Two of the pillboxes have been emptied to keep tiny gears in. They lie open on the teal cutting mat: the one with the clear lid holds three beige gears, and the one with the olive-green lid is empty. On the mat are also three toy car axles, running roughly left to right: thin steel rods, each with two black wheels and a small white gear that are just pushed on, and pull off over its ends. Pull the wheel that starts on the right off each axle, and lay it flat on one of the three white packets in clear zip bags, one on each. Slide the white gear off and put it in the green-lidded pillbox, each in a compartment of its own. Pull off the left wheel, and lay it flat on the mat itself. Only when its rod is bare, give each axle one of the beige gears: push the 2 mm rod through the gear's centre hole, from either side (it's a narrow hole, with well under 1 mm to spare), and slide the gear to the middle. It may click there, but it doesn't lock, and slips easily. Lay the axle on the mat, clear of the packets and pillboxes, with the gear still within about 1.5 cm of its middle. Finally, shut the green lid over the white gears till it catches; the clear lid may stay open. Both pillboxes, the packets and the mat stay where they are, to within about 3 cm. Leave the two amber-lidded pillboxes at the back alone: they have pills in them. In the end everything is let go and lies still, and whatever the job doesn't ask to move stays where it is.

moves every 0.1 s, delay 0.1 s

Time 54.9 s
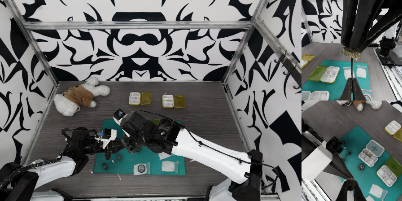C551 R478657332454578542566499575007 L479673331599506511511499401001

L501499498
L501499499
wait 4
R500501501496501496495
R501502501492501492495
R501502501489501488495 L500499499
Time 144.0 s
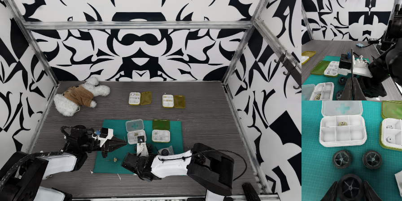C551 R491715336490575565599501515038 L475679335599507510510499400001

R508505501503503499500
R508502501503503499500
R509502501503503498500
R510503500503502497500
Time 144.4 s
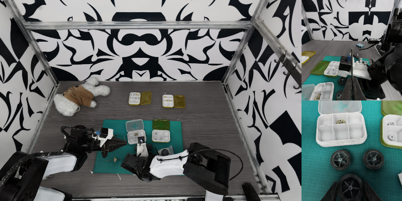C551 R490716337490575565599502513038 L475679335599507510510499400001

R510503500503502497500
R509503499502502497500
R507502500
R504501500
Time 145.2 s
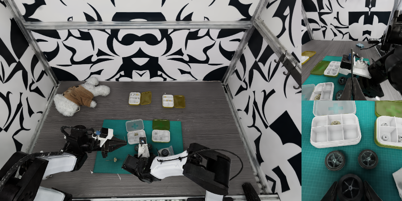C551 R493717337493573568599500511038 L475679335599507510510499400001

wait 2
R500500500499499500514
R500499500499499500513
R500485500499499500509
R499471500
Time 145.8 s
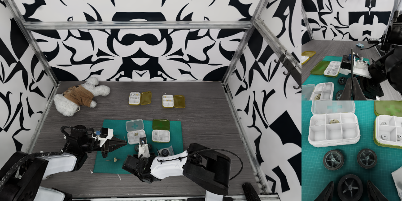C551 R493717337494573568599499511050 L475679335599507510510499400001

R496464507499492500500
R490459514499484501500
R487469518497476499500
R486480519496471496500
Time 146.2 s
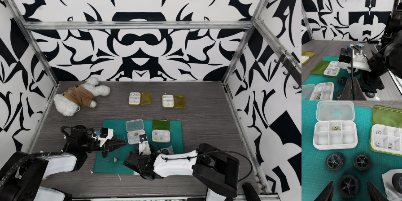C551 R495710338492574566598496517050 L475679335599507510510499400001

R481487517495467496500
R477488515496465497500
R475485516496463499500
R473483517497463500500
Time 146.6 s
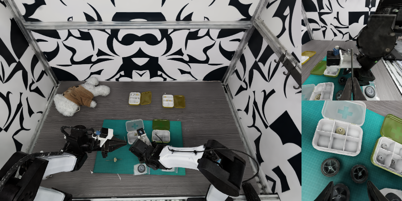C551 R495711344485581557591489541050 L475679335599507510510499400001

R471481518497463501500
R471483517497462501500
R473487516496462500500
R477492513495462498500
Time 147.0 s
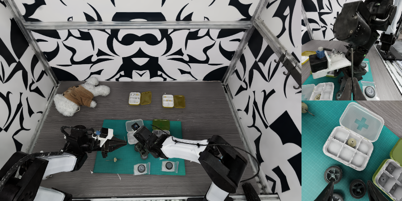C551 R492709350472584546575489566050 L475679335599507510510499400001

R479493511495462497500
R481492510495462497500
R482492509495462498500
R484493509494462498500
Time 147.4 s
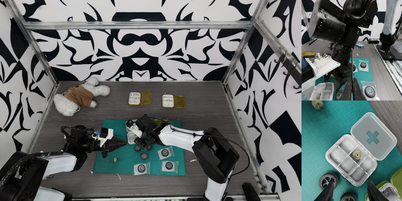C551 R488709356466589532551489585050 L475679335599507510510499400001

R485494508494462497500
R486494507493462497500
R488494505493463497500
R490494504492463497500
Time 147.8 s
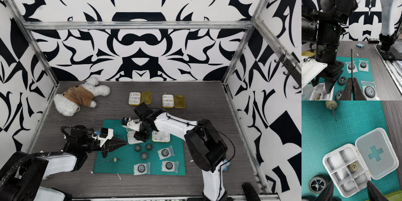C551 R485709362465592516522491597050 L475679335599507510510499400001

R492495503492464497500
R493495503491464497500
R497496496492473499500
R499496490493482501500
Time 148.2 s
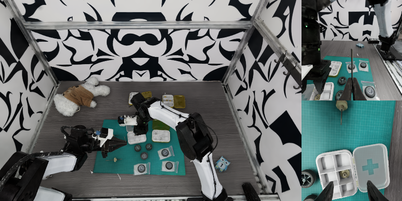C551 R482709368469595502491495599050 L475679335599507510510499400001

R501495485493489502500
R497493489495493504500
R494492494496495505500
R493492496497496506500
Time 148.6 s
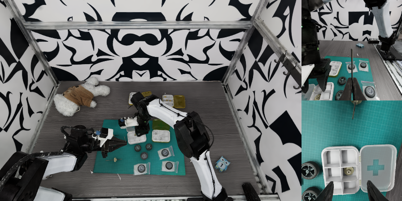C551 R484709366472596495481499598050 L475679335599507510510499400001

R493493498498497506500
R496496498498499504500
R498498499
R499498500
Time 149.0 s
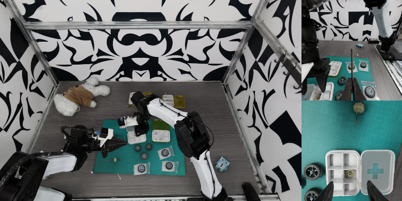C551 R482708365468594493479500598050 L475679335599507510510499400001

hold
hold
hold
hold
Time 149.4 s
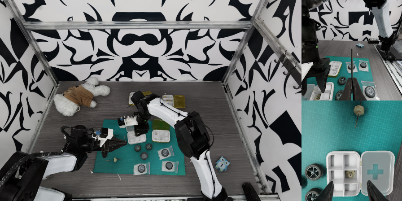C551 R482707365467594492479501598050 L475679335599507510510499400001

R501505501500500500462
R501509501500500499462
R501513501500500499479
R501518499
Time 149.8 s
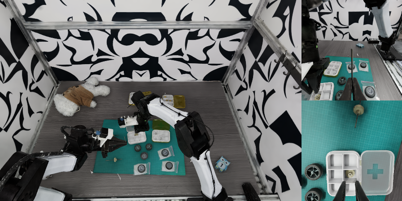C551 R482708365467594492479501598013 L475679335599507510510499400001

R501516499
R502513498
R501510498
R502509498
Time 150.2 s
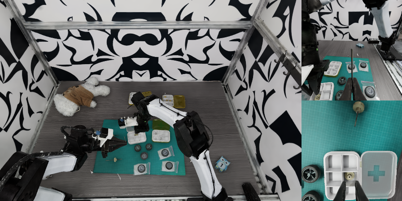C551 R482710366467594492479501598012 L475679335599507510510499400001

R502509498
R502509497
R502508498
R501505499
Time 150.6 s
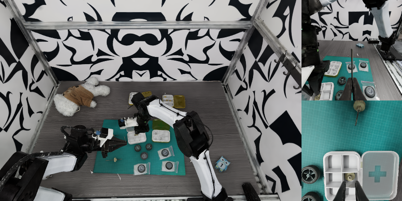C551 R482711365467594492479501598012 L475679335599507510510499400001

R500503500
hold
hold
hold
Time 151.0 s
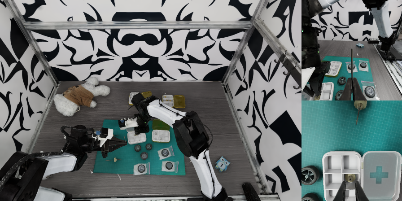C551 R482712365468594492479501598012 L475679335599507510510499400001

R499503499
R498506499
R498507499
R498508500
R497508500
R497508500
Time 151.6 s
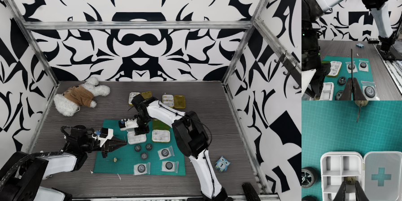C551 R482714365468594491479502598012 L475679335599507510510499400001

R497506500
R497504499
R498502499
R499501499
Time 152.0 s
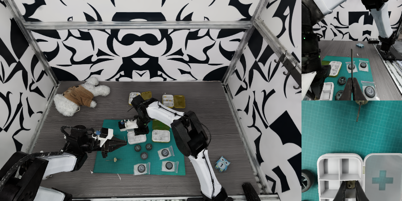C551 R482716365468594492478501598012 L475679335599507510510499400001

hold
hold
R499499499
R498498498
R499498498
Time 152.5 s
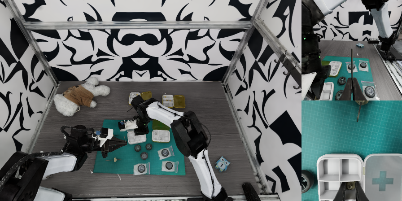C551 R481716365468594492478501598012 L475679335599507510510499400001

R499498499
R499498499
R500498499
R500498500
R499498500
R499498500
R499498501
R499498501
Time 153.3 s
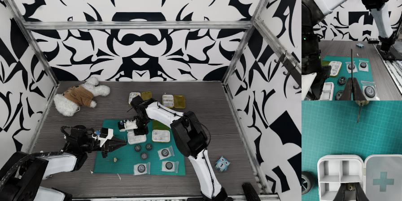C551 R481716365468594492479501598012 L475679335599507510510499400001

R499498501
R499498501
R499498501
R499498501
R499498501501500501493
R499498501501500501493
R499498501
hold
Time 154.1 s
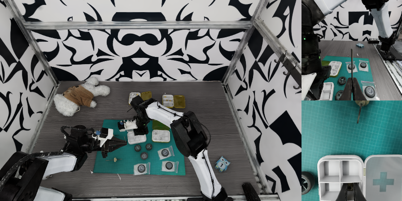C551 R481716365468594492479501598007 L475679335599507510510499400001

hold
R501491499
R502483498499500499500
R502471497499501500500
R501460497500502501500
R502450488502509504500
R503440480503516507500
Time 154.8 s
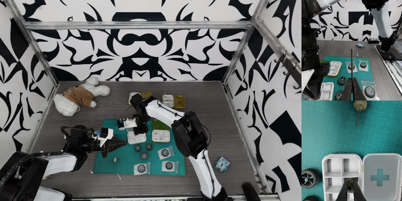C551 R481711365468594491480502598007 L475679335599507510510499400001

R503434473504522509500
R501435473504526511500
R501442476504529512500 L502497499
R502448477503531512500 L504495497
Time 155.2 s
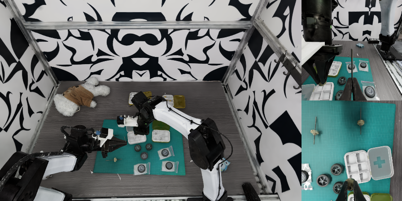C551 R482692355461592500499499600007 L475679335599507510510499400001

R502449479503532512500 L505493496
R501447480504533512500 L506490495
R502445481504533513500 L504492498
R503446481504533513500 L503496500
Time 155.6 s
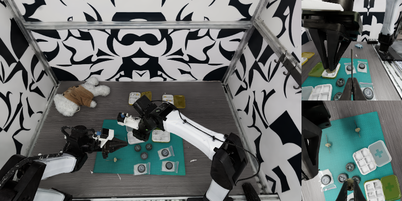C551 R483677345454588515526498596007 L476677333599507508508500400001

R505447481504534512500 L501498502
R507448481504535512500 L501499502
R502462484503530509500 L501498502
R496472489503525508500 L501498502
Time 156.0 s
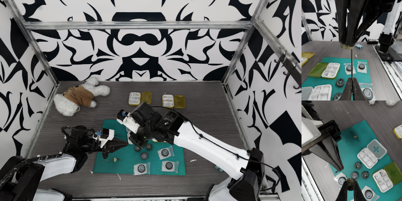C551 R482662334451582530551499586007 L476677333599507509509499400001

R490483496503518506500 L501498501
R487491499503513505500 L501498501
R491493505503509504500 L501497501
R493493508503507503500 L501498501
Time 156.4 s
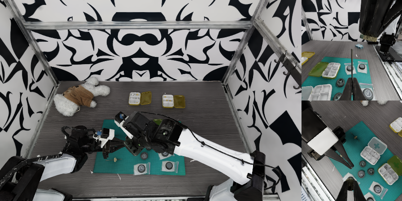C551 R480659329453581536562501578007 L476677333599508510510498400001

R496492510504505503500 L500498500
R496490510504504503500
R496490508504503503500
R496490508504502503500
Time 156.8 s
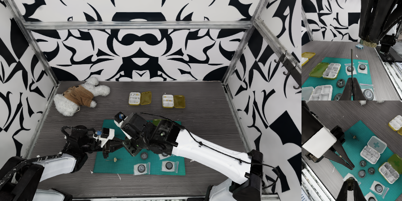C551 R479659329455581538565501576007 L476676334599507510510499401001

R496492507504502503500
R496494505503501502500
R497496504
R498497502
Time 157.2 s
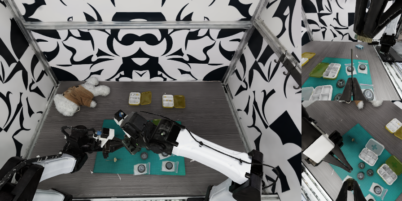C551 R479658331454579541566500575007 L476676334599507510510499401001

hold
hold
hold
hold
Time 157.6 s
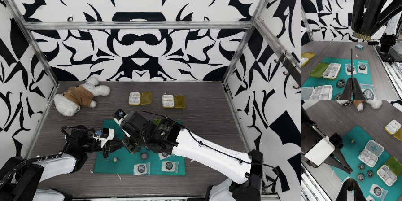C551 R478657331454578542567500575007 L476676334599507510510499401001

L502499498
L505497495
L506495493
L506495493
L504498496
L503501498498498501500
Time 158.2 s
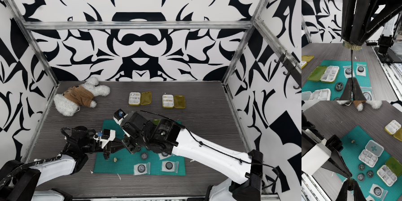C551 R478657331454578542567500575007 L478674332599507509509501400001

R500502499 L502501499
R500502499 L501500499
R500502499 L500499499
R500502499
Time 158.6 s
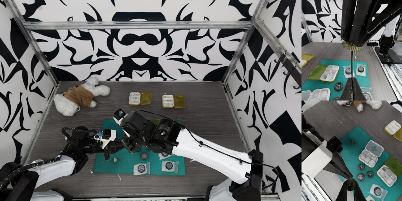C551 R478657331453578542567500575007 L479674331599508510510500400001

R500502499
R500502499
R500502499
R500502499
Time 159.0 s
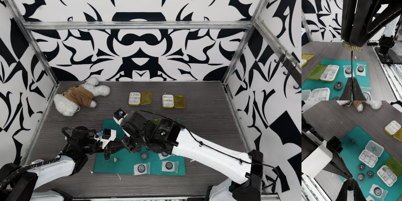C551 R478657331453578542567500575007 L479674331599508510510499401001

hold
hold
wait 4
R501501501496500496495
R501502502492500492495
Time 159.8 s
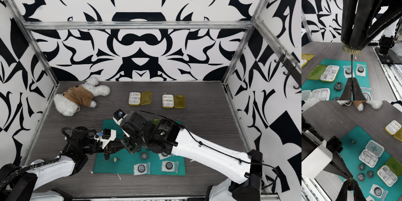C551 R478657331454578541566500575007 L479674331599508510510499401001

R501503501489500488495
R501503499487500487509
R502503498486500487500
R503503497485500488500
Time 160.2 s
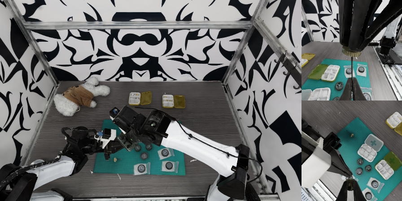C551 R478657332465587535566497575007 L479674332599508511512499401001

R503508497489500492500
R503512496493500496500
R503516497496500499500
R502518498497500499500
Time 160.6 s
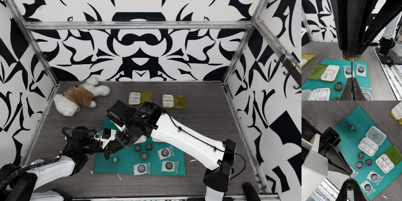C551 R478659332473592527566498575007 L479674331599508511511499401001

R502511499
R501505499
R502504499 L500501502
R502506500 L500501502
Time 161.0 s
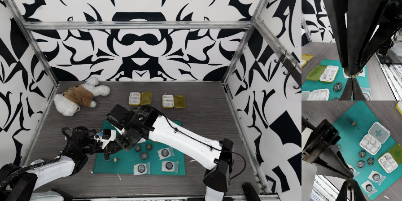C551 R478665331475594524566498575007 L479674331599507509510499400001

R502503500500501503500 L500501502
R502500500500501504500 L500501502
R502501500500501504500
R502502500500501503500
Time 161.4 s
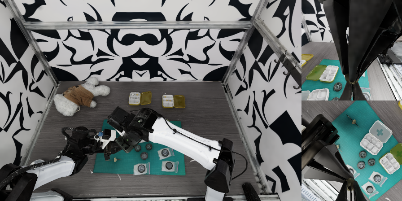C551 R478668331475594525566498575007 L479674331599508510510499400001

R502501500
hold
R502500499 L500498501
R502500498
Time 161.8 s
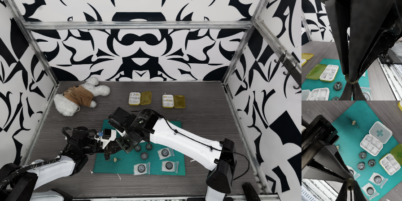C551 R478668332474593525566498575007 L479674331599508510510498401001

R502500498
R502499498 L500498500
R502499499
R502499499 L500498500
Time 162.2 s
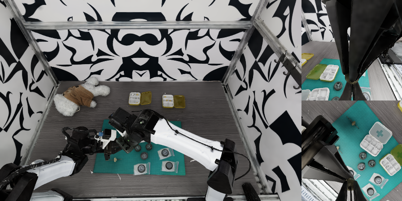C551 R478668332473593526566499575007 L479674331599508510510498401001

R502499499
R502500499
R502499499
R502499499
R502500499
R501499499500499500519
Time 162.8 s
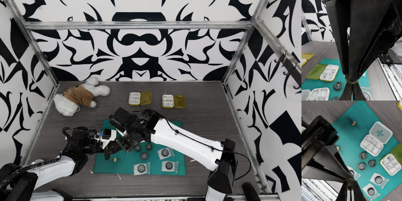C551 R478668332473593525567499575007 L479674331599508510510498401001

R501498500500499500519
R503497496500499500511
R504495494
R511489488
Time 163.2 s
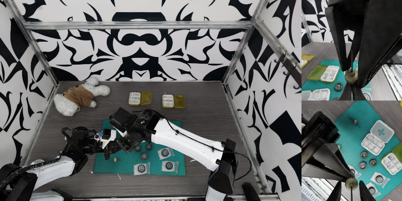C551 R478668331473593524566500575026 L479674331599507510510500401001

R516484483
R526486486500503500500 L495510504498500509500
R532491492499505499500 L490519508498500519500
R539509512497512497500 L487527509497501526500
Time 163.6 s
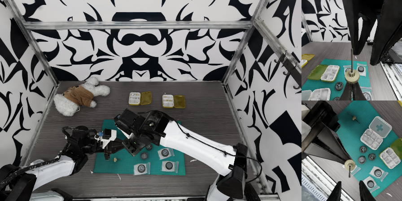C551 R484664326472593524567501574026 L479673332599510510510501401001

R543525530495517496500 L483538506494501531500
R546535542494520496500 L481551500490501535500
R542535545494520498500 L479556495489501537500
R537531545495519500500 L478556495489501537500
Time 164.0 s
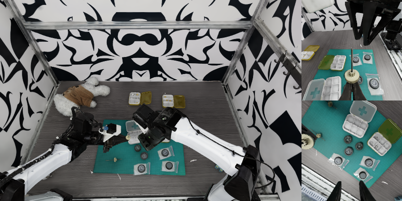C551 R501672335483596521580501560026 L476676338593534512510508401001

R535528546496518501500 L477553494490502537500
R535532547496517500500 L476549495490502536500
R536537548495517499500 L476545494491502536500
R531541548494516498500 L476543494492502535500
